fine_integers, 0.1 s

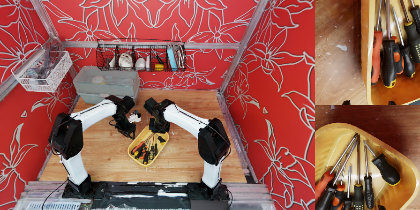R 277 -54 124, 13 9 -99, -7 -99 -10, 21. L 253 99 109, -21 -26 -94, -52 -79 34, 36. Camera -158 -47 850, 66 0 -75, 1 -100 1
27714,-5373,12411,-30400,1160,-1875,2109,25317,9898,10940,26960,-8121,-1867,3572

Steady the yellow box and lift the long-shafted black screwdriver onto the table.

28092,-4773,11006,-30370,1305,-1914,2113,25371,9221,8891,26799,-8497,-1706,3457
